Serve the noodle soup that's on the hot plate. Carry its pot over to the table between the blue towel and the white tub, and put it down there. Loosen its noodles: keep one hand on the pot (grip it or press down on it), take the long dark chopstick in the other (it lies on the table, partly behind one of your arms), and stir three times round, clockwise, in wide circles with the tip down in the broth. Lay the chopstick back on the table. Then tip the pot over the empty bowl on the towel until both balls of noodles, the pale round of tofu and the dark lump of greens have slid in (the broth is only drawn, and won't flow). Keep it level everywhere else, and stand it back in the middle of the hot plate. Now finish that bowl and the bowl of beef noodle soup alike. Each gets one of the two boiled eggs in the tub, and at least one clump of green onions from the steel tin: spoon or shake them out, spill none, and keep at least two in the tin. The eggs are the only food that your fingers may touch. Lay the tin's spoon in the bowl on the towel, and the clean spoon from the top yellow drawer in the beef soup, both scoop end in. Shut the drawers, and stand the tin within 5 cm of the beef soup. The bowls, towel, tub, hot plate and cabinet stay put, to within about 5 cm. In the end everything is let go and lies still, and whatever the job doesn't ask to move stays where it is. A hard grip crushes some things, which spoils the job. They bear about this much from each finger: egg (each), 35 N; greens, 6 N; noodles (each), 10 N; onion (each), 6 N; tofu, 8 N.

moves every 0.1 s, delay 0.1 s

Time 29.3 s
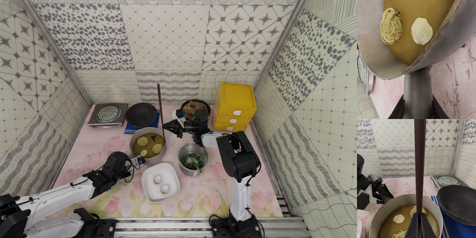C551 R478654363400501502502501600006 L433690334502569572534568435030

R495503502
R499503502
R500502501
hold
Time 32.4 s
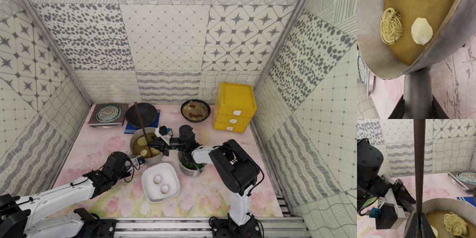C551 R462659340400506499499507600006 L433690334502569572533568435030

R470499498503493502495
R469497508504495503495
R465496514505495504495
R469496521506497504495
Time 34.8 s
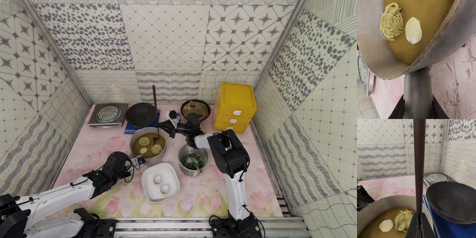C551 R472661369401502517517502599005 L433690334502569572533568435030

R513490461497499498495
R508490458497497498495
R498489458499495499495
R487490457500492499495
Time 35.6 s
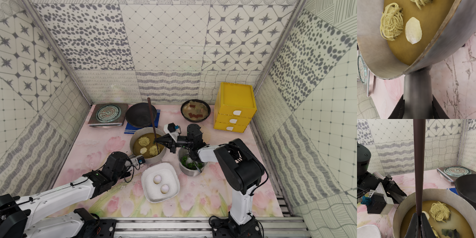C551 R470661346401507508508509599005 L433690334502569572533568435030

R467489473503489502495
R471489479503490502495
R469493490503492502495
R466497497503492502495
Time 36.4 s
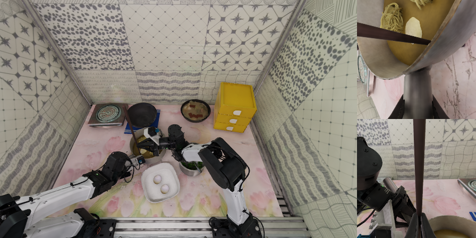C551 R449659338401503490490504599005 L433690334502569572533568435030

R472497522505498504495
R479499529505500504495
R485500532505501503495
R490499535506502503495
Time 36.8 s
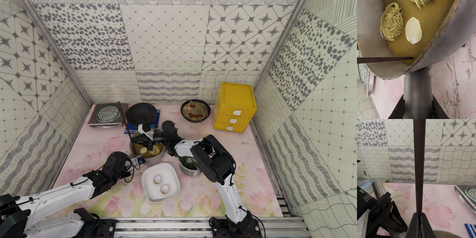C551 R441659346401499489489498599005 L433690334502569572533568435030

R501498538505504503495
R512499542504506502495
R518501545503507501495
R526500541502508501495
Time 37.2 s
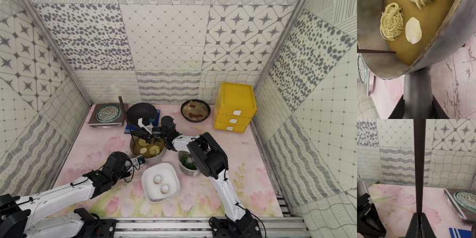C551 R440659358400496493493493600005 L433690334502569572533568435030

R531499536501508500495
R535499532500508499495
R526499523500506499495
R531499515499506498495
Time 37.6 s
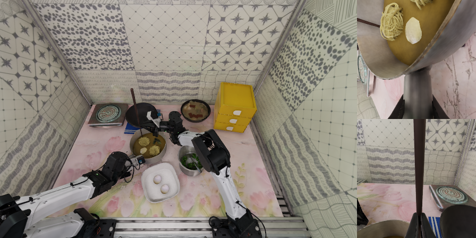C551 R449659370400495502503492600005 L433690334502569572533568435030

R536499508497506498495
R544495507497507497495
R535489506498506498495
R536489499497505498495
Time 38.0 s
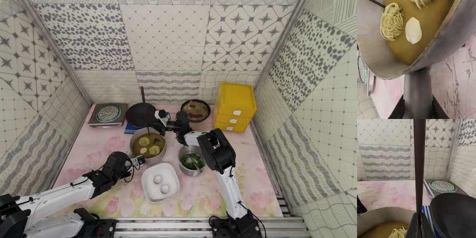C551 R459662374400498510510495599005 L433690334502569572533568435030

R536490488496505497495
R539489484495505497495
R537489477495504497495
R531490470495503497495
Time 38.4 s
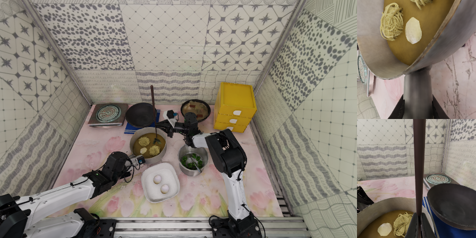C551 R469661371401501515515501599005 L433690334502569572533568435030

R524489465496501498495
R512489461497498498495
R503490459498496499495
R497490456498494499495
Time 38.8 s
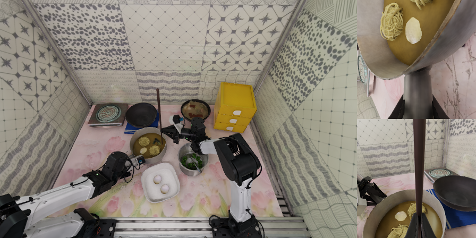C551 R476661361402505517517507598005 L433690334502569572533568435030

R485490455500492499495
R477489458501490500495
R473490461502489500495
R480492470501491500495
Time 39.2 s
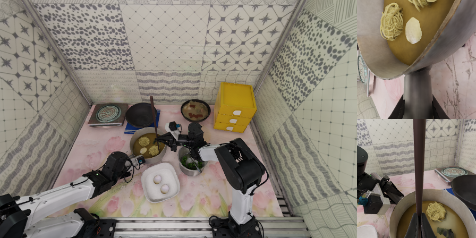C551 R471661348401506508509509599005 L433690334502569572533568435030

R477492477502492501495
R472491482503491502495
R463491483504490502495
R469493488503491502495
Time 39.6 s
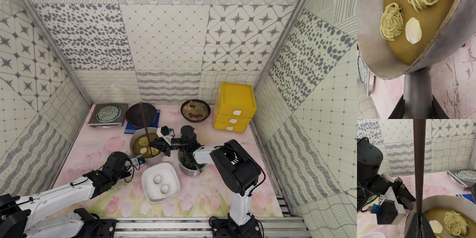C551 R462660340400506498499508600005 L433690334502569572533568435030

R469497497503493502495
R467499505504494502495
R462498509505494503495
R465498516506496504495
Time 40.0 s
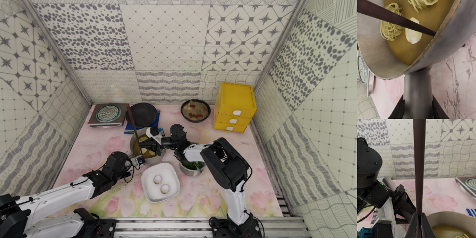C551 R450659340400503491491504600005 L433690334502569572533568435030

R471499523505498504495
R478499528505499504495
R487498519504499502495
R495497517503500502495
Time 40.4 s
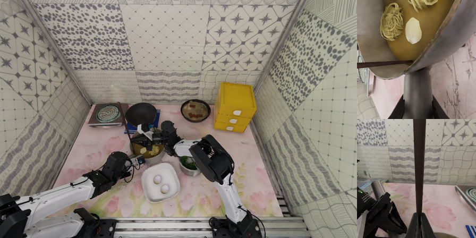C551 R440660346401499488488498599005 L433690334502569572533568435030

R501497517503501501495
R502499520503502501495
R503500520502502501495
R503500517502502501495
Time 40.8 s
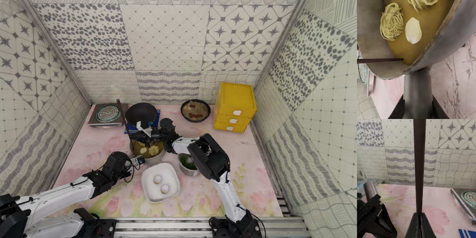C551 R439659351401497489489495599005 L433690334502569572533568435030

R503500514
R503499513
R503497513502501501495
R503498514502501501495
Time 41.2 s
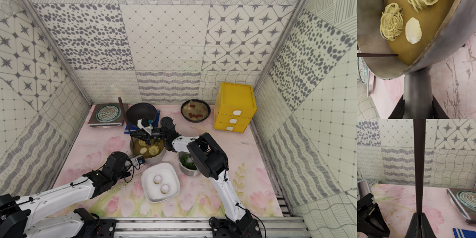C551 R439659354401497491491494599005 L433690334502569572533568435030

R504499512
R504500509
R503499506
R503499504
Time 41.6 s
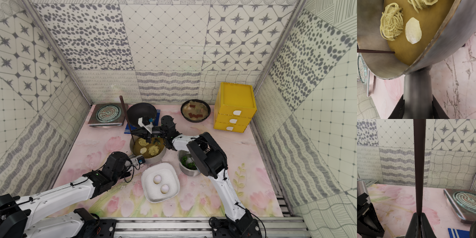C551 R439659357400496492492493599005 L433690334501569572533568435030

R502499503
R502499503
R502499503
R502499503
R502500502
R501501501
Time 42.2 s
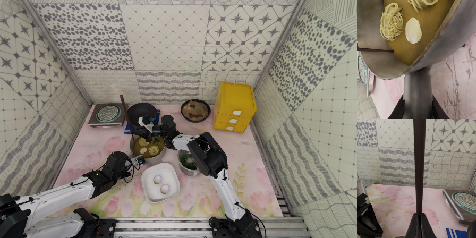C551 R439659358400496492492492599005 L433690334501569572533568435030

hold
hold
hold
hold
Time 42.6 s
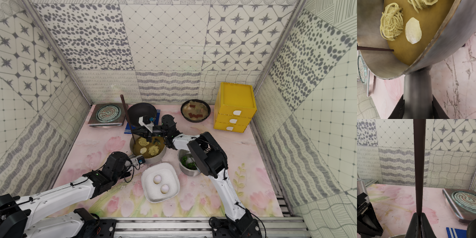C551 R439659358400496492492493599005 L433690334501569572533568435030

hold
R509501512501503500495
R518501525502506500495
R525502536502508500495
R521502530501507500495
R524502523500507500495
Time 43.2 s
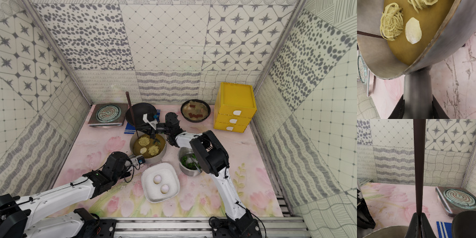C551 R445659365400496497497491600005 L433690334501569572533568435030

R528501517498507499495
R534500517498508499495
R528497512498506499495
R534491507498507499495
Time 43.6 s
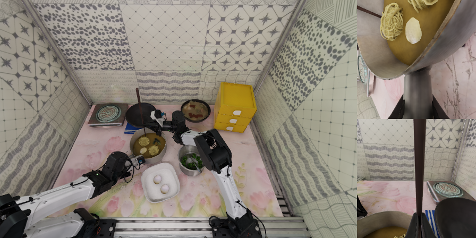C551 R453662372400497504504493600005 L433690334501569572533568435030

R538491500496507498495
R545491498496509498495
R545491490495509498495
R541491480494507498495
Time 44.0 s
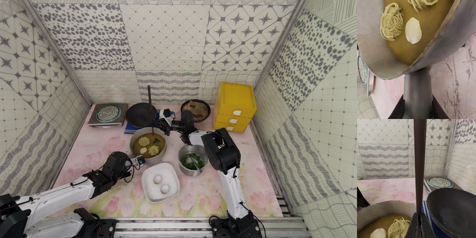C551 R465662373401500511511497599005 L433690334501569572533568435030

R534491474494506498495
R523491467495503498495
R516491461496501498495
R511491459496500498495
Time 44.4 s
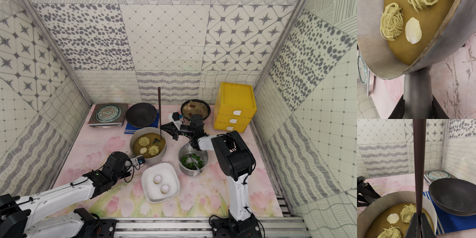C551 R475661367401503516516503599005 L433690334501569572533568435030

R500490457497497499495
R491490457499494500495
R482491453500492500495
R486491464500494500495
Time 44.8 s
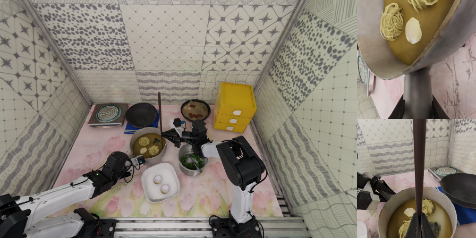C551 R476661354401507512513508599005 L433690334501569572533568435030

R481490469501493501495
R475489473502492502495
R468490470502490502495
R471490474503492502495
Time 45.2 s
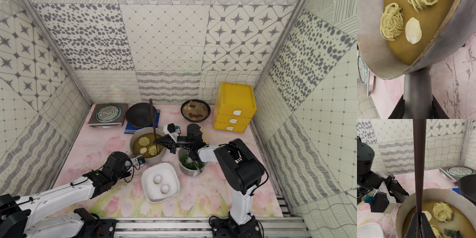C551 R469661344400507504504509600005 L433690334501569572533568435030

R468491484503493502495
R465496492503493502495
R458498495503492503495
R468500493502494502495
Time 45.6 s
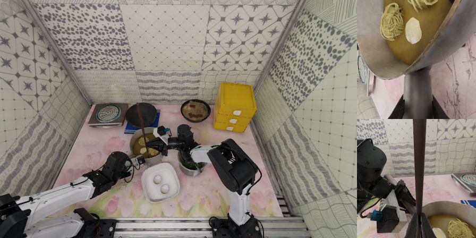C551 R458659339400505494494505600005 L433690334501569572533568435030

R471496502503496502495
R471490512504497504495
R470488517505498504495
R479484519504500503495
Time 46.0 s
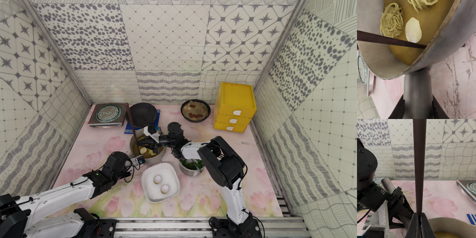C551 R448658342401502489489501599005 L433690334501569572533568435030

R489478519502502502495
R495470525502503502495
R498477520501503501495
R506478521499504500495
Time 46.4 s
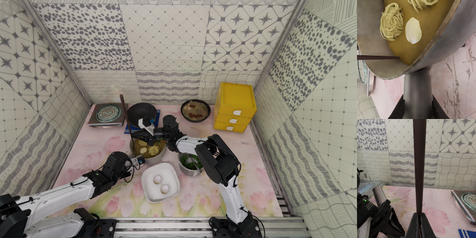C551 R443651347401499488488496599005 L433690334501569572533568435030

R512479520498505498495
R515470521498506499495
R513467517499505500495
R516457511500505501495
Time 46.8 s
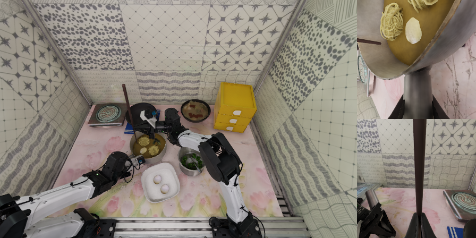C551 R445646356400500493493498600005 L433690334501569572533568435030

R518447506501505501495
R522439505501505501495
R519444504502504501495
R525451500502503501495
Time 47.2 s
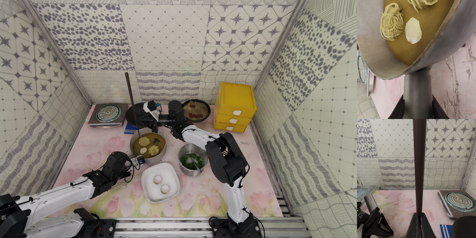C551 R450636360400501497497499600005 L433690334501569572533568435030

R531461496500502500495
R532467494
R539475488498503495495 L502497503502500498490
R542484482495504491495 L504492507505500497490
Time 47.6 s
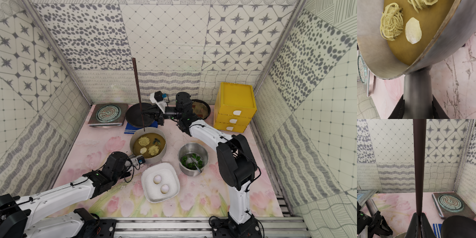C551 R459626362400501502502498600005 L433690334501569572533568435030

R541491479494504489495 L506489510506500496490
R542497478493505487495 L506489510506500496490
R543505478492505485495 L506489510506500496490
R537511479491505485495 L506489510506500496490
